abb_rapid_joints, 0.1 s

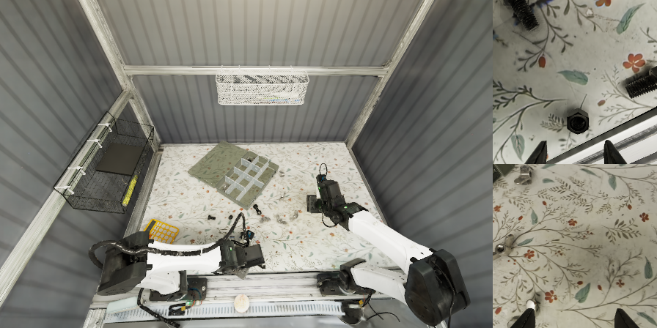R joints 18 66 35 -20 12 14, 299 -241 116, 64 0 -76, 0 -100 0, 58. L joints -79 77 40 -44 -11 -47, 76 88 51, 22 -11 -97, -51 -86 -2, 43. Camera -118 68 880, 63 -2 -77, -3 -100 0
T_ROB_R: MoveAbsJ [17.6,65.7,35.5,-20.5,11.7,13.9], vmax, fine, tool0;
T_ROB_R: g_MoveTo 58.3;
T_ROB_L: MoveAbsJ [-78.5,77.2,39.6,-43.6,-11.4,-47.3], vmax, fine, tool0;
T_ROB_L: g_MoveTo 42.8;

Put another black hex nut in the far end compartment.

T_ROB_R: MoveAbsJ [17.6,64.8,35.5,-22.0,11.5,13.6], vmax, fine, tool0;
T_ROB_R: g_MoveTo 58.5;
T_ROB_L: g_MoveTo 41.6;
